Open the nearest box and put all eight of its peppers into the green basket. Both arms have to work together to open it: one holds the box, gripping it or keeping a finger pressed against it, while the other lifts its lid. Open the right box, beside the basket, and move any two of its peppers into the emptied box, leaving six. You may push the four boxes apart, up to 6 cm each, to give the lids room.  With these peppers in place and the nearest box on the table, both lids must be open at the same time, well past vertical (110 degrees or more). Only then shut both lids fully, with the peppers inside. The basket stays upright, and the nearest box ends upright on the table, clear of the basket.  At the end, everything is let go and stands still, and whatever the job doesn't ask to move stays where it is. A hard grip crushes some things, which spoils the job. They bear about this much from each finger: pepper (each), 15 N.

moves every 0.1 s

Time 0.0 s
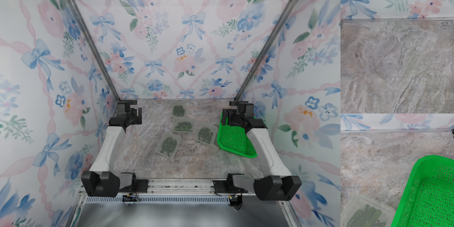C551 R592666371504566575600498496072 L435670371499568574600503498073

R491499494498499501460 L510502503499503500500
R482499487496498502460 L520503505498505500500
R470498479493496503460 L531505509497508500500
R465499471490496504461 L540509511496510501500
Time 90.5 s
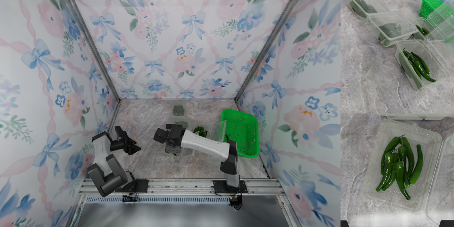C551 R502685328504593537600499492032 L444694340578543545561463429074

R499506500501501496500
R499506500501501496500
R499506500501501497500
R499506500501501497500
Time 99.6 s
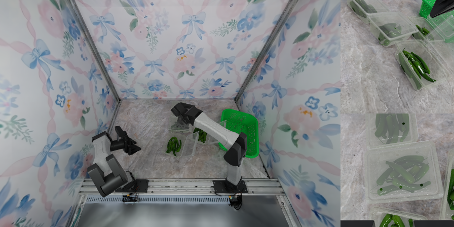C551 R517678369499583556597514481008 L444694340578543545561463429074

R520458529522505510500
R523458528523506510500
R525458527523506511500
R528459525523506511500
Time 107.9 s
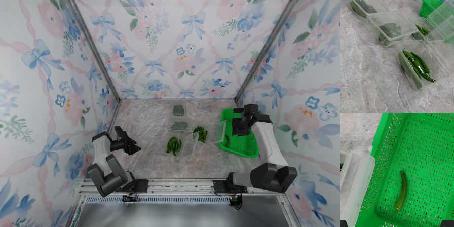C551 R602678351507591541600496492033 L444694340578543545561463429074

R462471481512505502500
R461476481510506502500
R462479480509506502500
R462483481504507503500
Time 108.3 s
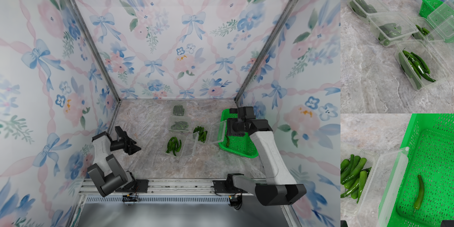C551 R588670348505585553600498493033 L444694340578543545561463429074

R462485481501507504500
R462487482498508505500
R462485483498508505500
R461488485498508505500
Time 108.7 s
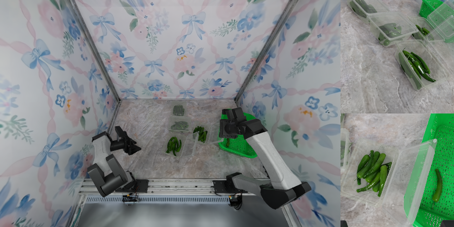C551 R575667344503585552600502492033 L444694340578543545561463429074

R461491485498508504500
R461494485498508504500
R461494486498508504500
R461494488499508504500
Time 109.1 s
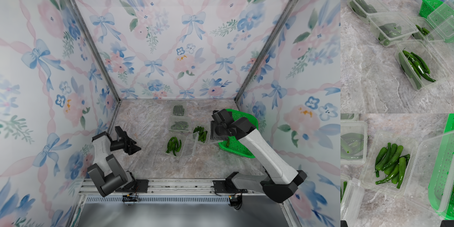C551 R560666340501587550600504491033 L444694340578543545561463429074

R461495489499508505500
R461496489499507505500
R461498489499507505500
R460499489499507505500
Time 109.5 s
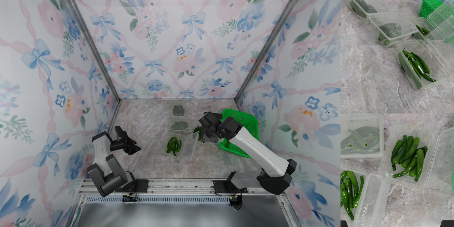C551 R547667337500588548599506489033 L444694340578543545561463429074

R459500490499507506500
R459502490499505504500
R459503491499504502500
R459505491499503500500
